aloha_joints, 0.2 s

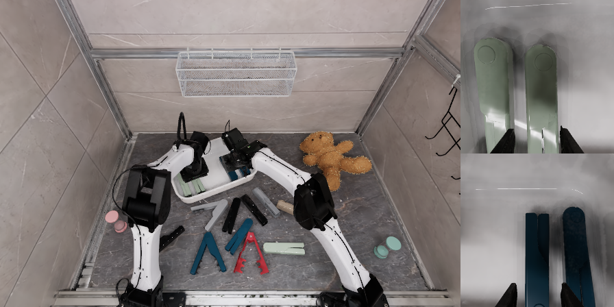R joints 39 146 132 -44 8 11, 499 65 84, 50 23 -83, 42 -91 0, 40. L joints -15 122 93 -50 -10 -38, 447 218 58, 22 12 -97, 42 -91 -2, 39. Camera -111 65 879, 64 0 -77, 0 -100 -1
[-0.255, 2.134, 1.631, -0.875, -0.176, -0.661, 0.42, 0.689, 2.547, 2.310, -0.761, 0.136, 0.200, 0.43]

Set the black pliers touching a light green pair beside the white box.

[-0.233, 1.832, 1.500, -0.995, -0.156, -0.558, 0.47, 0.802, 2.286, 2.092, -0.794, 0.215, 0.323, 0.88]
